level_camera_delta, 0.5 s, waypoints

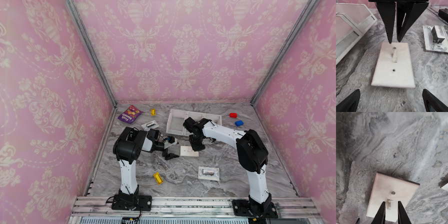R 142 838 425, -2 100 2, 24 3 -97, 16. L 32 862 432, 93 37 0, 0 -1 -100, 87. Camera 897, -2 76 65, 100 3 0

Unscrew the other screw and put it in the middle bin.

R500509499499500500501 L528512499498508500501
